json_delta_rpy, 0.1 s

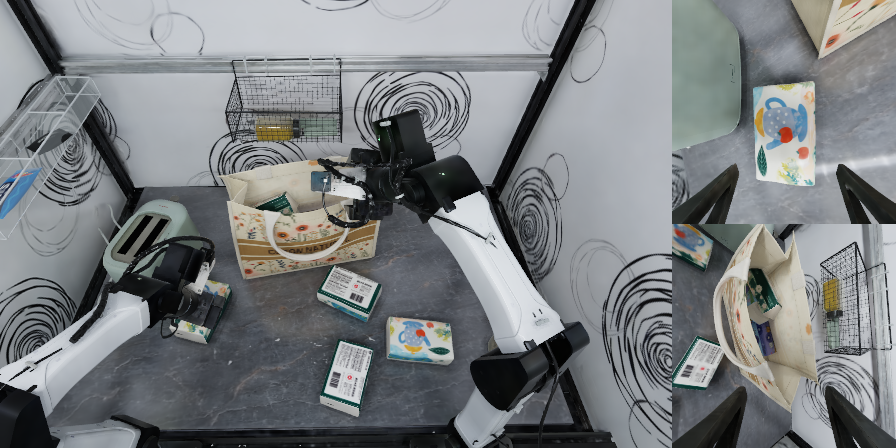R 383 -89 380, 62 46 -64, 73 -4 68, 71. L 286 248 113, 44 8 -90, -26 -94 -21, 93. Camera -127 -51 879, 64 -1 -77, -1 -100 1

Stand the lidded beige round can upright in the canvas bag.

{"right": {"position": {"x": -4.4, "y": -7.7, "z": -5.0}, "rotation": {"roll": 0.4, "pitch": 0.8, "yaw": -2.0}, "grip": 0.76}, "left": {"grip": 1.00}}
